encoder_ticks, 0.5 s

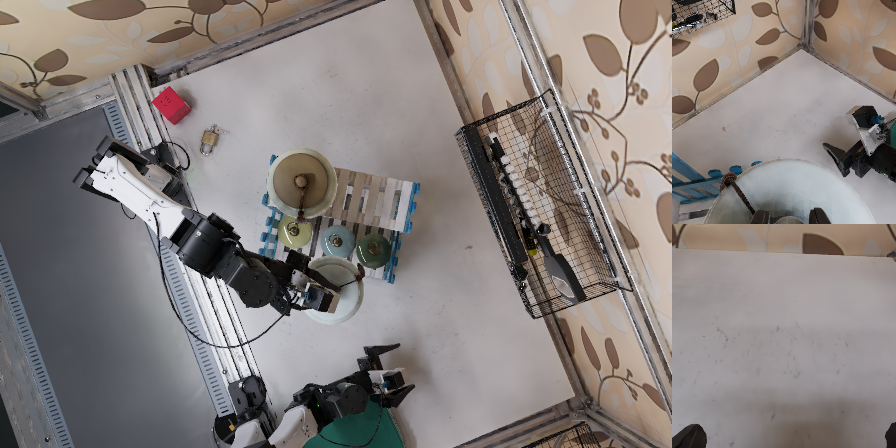R joints 4 88 18 47 8 -1, 371 -302 85, 92 -7 -39, -5 -100 7, 90. L joints -56 95 109 -45 -13 -6, 291 -64 392, 66 -58 -49, -67 -74 -3, 19. Camera 326 3 1296, 2 5 -100, 93 -36 0
2098,3049,2250,2584,2140,2033,90,1406,3124,3290,1532,1895,1980,19

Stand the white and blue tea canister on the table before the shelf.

2098,3049,2250,2584,2140,2033,90,1329,3043,3071,1693,1848,1947,0
